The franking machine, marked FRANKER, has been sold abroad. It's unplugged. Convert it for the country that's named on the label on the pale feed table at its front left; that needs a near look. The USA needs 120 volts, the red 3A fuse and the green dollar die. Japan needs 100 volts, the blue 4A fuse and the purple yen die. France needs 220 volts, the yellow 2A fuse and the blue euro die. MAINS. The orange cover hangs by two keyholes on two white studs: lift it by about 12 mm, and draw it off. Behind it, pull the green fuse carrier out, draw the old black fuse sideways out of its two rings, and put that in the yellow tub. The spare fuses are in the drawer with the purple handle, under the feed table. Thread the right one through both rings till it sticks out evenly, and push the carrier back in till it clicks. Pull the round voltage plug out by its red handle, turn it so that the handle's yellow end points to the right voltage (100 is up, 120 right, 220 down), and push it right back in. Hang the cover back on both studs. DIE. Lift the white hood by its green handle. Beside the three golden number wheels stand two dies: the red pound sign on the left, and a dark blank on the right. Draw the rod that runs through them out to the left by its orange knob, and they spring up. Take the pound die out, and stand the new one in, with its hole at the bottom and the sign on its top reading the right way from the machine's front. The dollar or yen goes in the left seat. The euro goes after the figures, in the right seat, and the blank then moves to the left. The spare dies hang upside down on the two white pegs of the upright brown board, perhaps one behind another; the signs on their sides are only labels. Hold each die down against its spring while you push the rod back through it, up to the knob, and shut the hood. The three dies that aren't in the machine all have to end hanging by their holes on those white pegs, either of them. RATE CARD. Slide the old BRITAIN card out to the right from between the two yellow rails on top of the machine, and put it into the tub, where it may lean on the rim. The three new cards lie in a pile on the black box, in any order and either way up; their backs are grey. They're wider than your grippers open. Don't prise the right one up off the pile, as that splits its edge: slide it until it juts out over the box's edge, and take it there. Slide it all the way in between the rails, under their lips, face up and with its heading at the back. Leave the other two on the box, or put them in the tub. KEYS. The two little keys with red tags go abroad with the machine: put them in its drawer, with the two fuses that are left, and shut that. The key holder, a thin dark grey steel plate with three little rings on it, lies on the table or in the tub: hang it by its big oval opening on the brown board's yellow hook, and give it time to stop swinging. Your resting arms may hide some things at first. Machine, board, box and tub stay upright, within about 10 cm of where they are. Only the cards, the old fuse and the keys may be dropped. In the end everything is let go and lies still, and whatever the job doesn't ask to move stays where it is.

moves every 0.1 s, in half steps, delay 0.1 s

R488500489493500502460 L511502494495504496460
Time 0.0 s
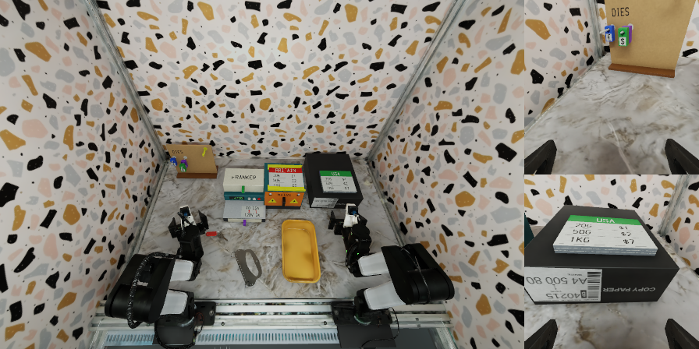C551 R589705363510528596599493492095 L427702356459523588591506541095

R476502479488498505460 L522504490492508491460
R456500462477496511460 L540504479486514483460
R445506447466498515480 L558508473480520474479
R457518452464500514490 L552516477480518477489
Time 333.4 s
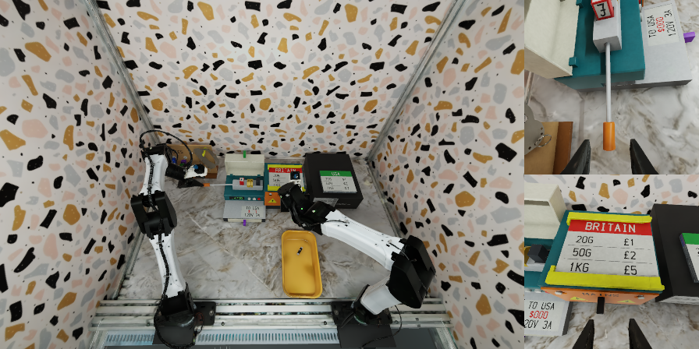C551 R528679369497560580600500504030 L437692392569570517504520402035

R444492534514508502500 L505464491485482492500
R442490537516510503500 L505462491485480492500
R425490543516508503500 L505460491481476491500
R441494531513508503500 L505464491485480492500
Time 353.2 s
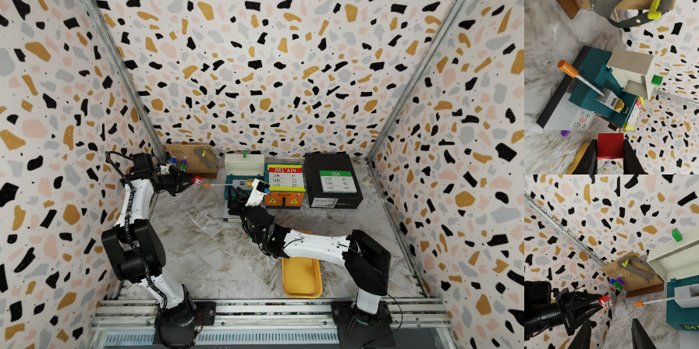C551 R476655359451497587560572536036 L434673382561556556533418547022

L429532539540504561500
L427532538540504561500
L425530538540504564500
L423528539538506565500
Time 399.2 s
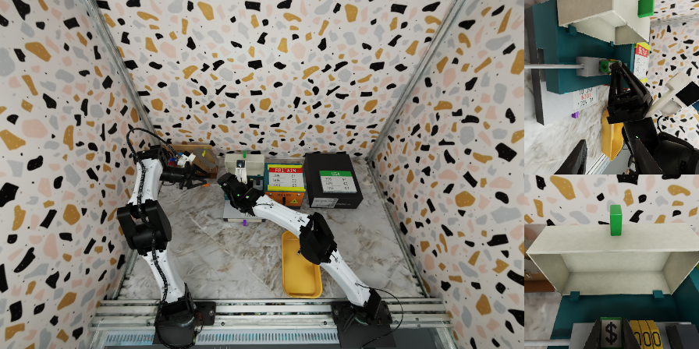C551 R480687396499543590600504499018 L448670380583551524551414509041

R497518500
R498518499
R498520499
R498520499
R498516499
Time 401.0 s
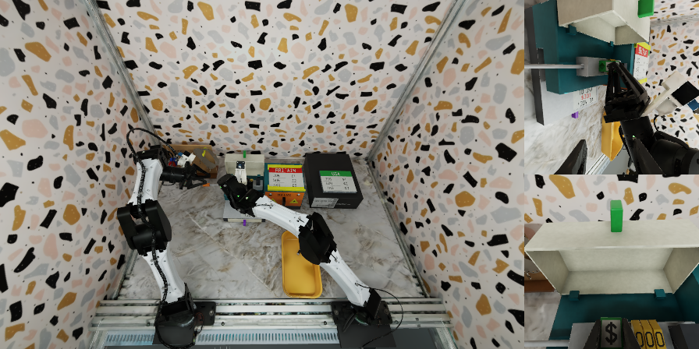C551 R480689397499542591600505499018 L448670380583551524551414509041

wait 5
R500504497
R500508497
R500512497
R500514497
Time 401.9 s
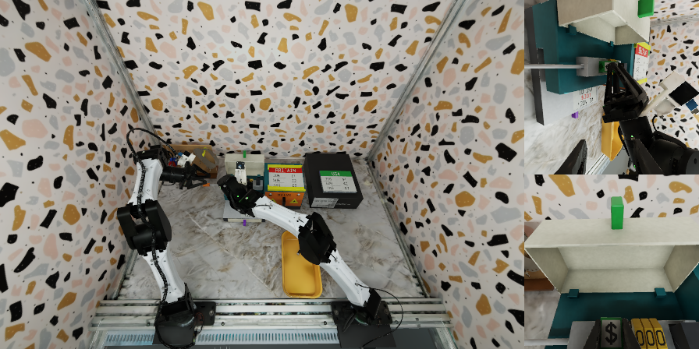C551 R480690396499543590600504499018 L448670380583551524551414509041

R500514500
R502512501
R502510501
R502506501
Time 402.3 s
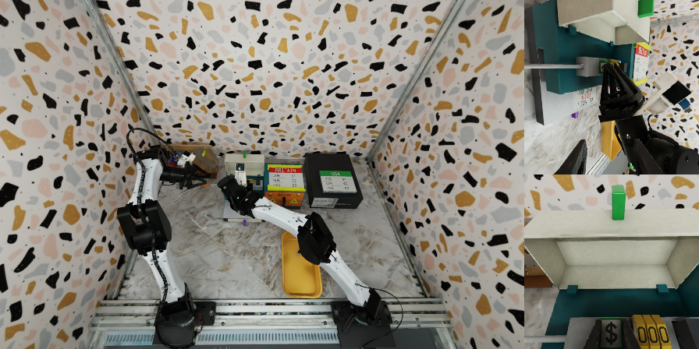C551 R480692396499543590600504499018 L448670380583551524551414509041

hold
hold
hold
R502502501502500501514 L499504502507504504494
R502500501500500500512 L496508505513508506494
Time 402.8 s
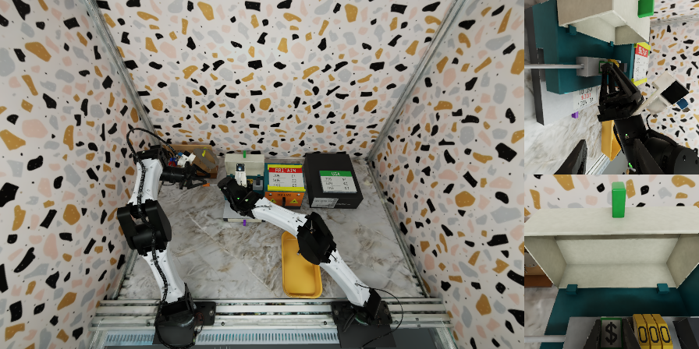C551 R480692396499543590600504499019 L448670380583551524551414509040

R502496501502500501508 L493514508525516511500
R503490503 L489522512534522516500
R503490503 L486526517538526520500
R503490503 L483526517543528524500
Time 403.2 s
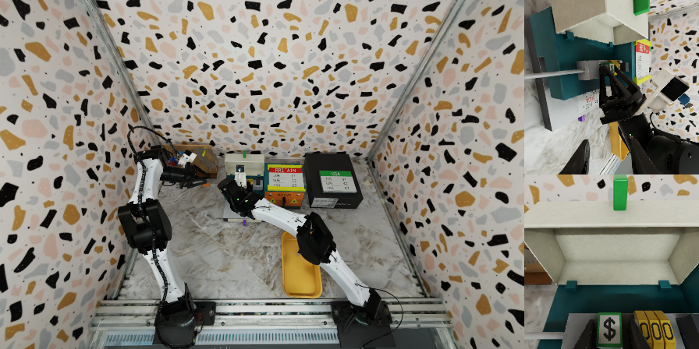C551 R480694396499544590600503500029 L448672381583551524553416496036

R503490503 L481528515544528525500
R503490503 L482528511546530527500
R501476496 L481530513546530527500
R502462489 L481530515546532527500
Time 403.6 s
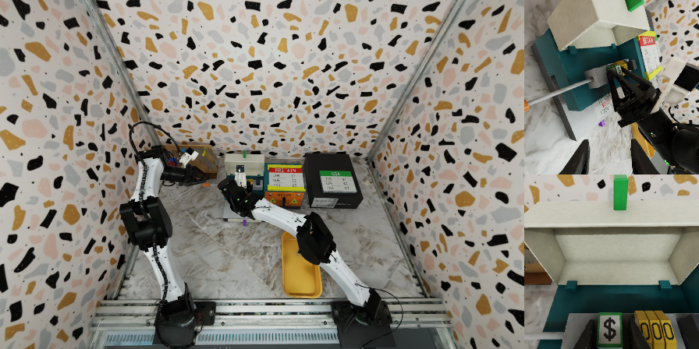C551 R480694396499544590600504500029 L446675383581553523558424472036

R510440477497502500500 L480532517546532527500
R516416463493500499500 L480532517544532528500
R533412460482500500539 L480532514544534528500
R551406463473500503539 L480530514544534528500
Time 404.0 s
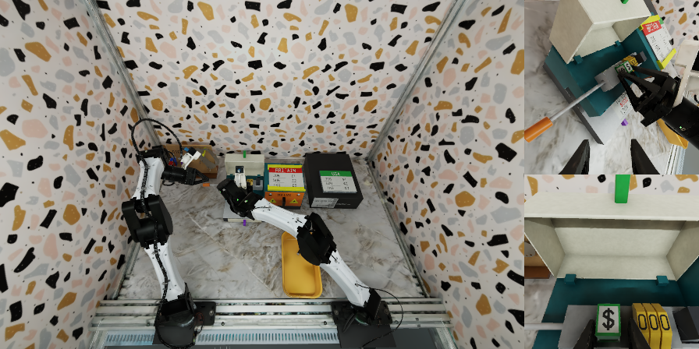C551 R479694393498547588600501502038 L444679385580556523559438448036

R568422483474504499522 L480530514544534528500
R568448504476506500500 L480532511543534527500
R535476515485502505500 L480530511541534526500
R505496518488496508500 L478530513543536527500
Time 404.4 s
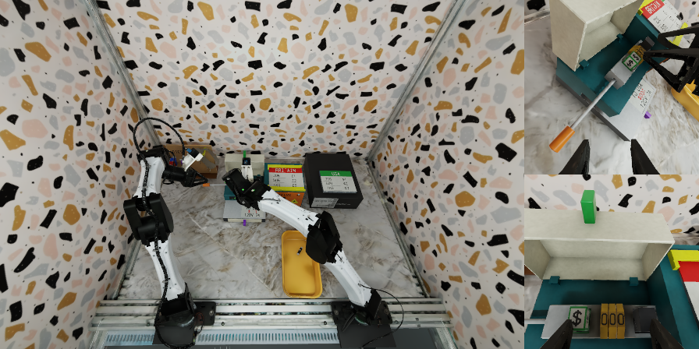C551 R489685393503556583600498498068 L442683387578559523554457428036

R488502508492494509500 L478532513541536526500
R479504500493492508500 L480532511540536527500
R481510494493494505500 L481532510539536526500
R481508494496494505500 L482532508539538526500
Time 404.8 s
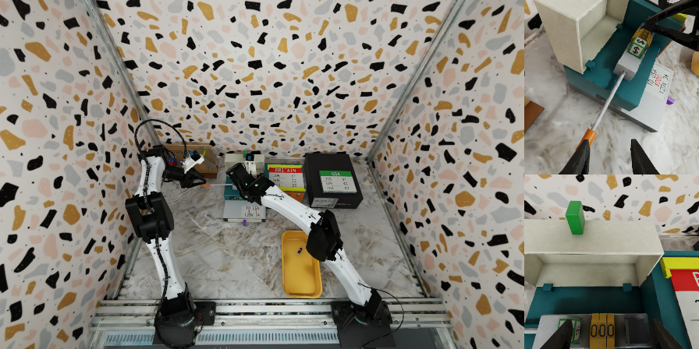C551 R491684395502558582600499498068 L440686390576561523544479413036

R483506496496494505500 L481532510537538524500
R483504496496494505500 L482532508536538526500
R484502497498496506500 L485526502525528520500
R487502497 L487524499521526518500
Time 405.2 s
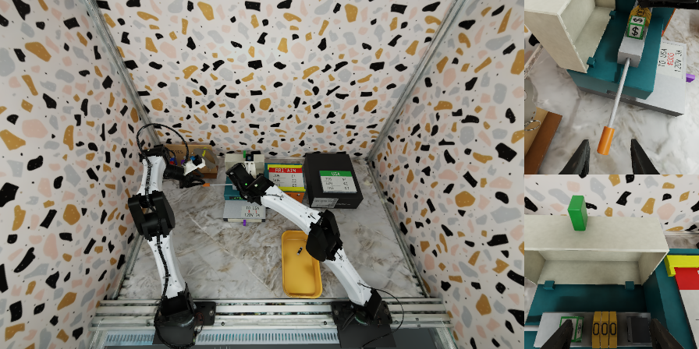C551 R490685395501559581600500499068 L438690393574564523529501404036

R493500496 L486522501520524517500
R494498498 L485522502520524517500
R498498499 L486524501518524516500
L486526501518524516500
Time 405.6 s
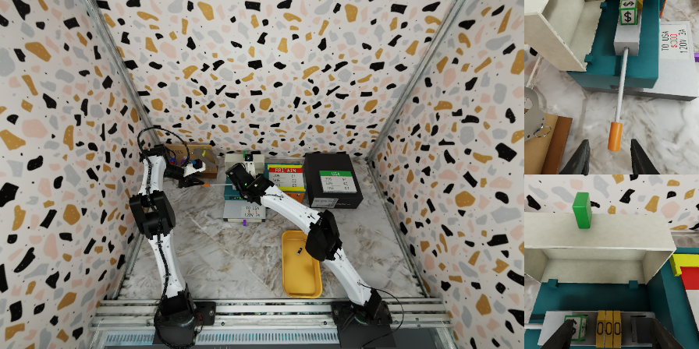C551 R489685395499559580600501500068 L436692394572565522517514403036

L486526501520524517500
L489522498512518513500
L491516495506512511500
L491512495502506507500
